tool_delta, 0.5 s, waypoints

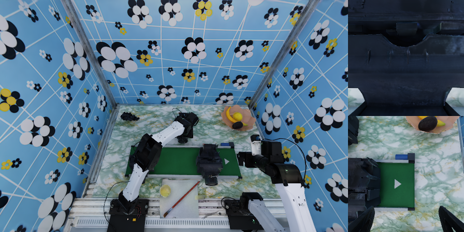R 376 704 302, 0 81 59, 100 0 0, 91. L 62 847 518, 0 93 37, 100 1 -3, 77. Camera 923, 0 78 62, 100 0 0

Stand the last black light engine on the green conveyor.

R500500500500500500501 L506495448500506500459
